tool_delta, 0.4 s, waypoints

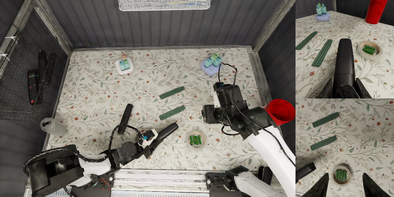R 215 683 253, -14 88 45, 99 13 5, 55. L -4 789 174, 79 33 52, 56 -3 -83, 34. Camera 868, -6 90 43, 100 6 0

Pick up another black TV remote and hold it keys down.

R500463493527515475501 L538491482461500517466
